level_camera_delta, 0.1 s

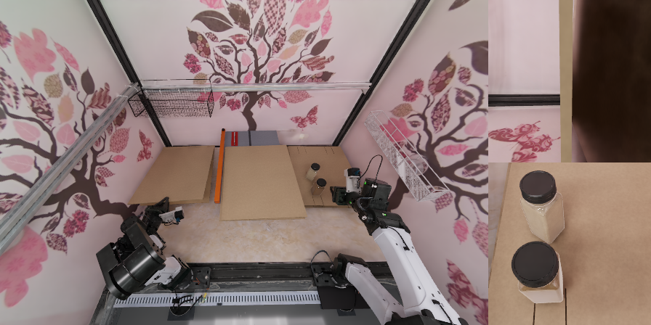R 407 608 353, 3 61 79, 100 1 -4, 61. L -369 679 340, 10 17 98, 7 98 -18, 4. Camera 800, -1 77 64, 100 1 0

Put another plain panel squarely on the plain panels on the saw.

R500500500500500500499 L499490502504501505496
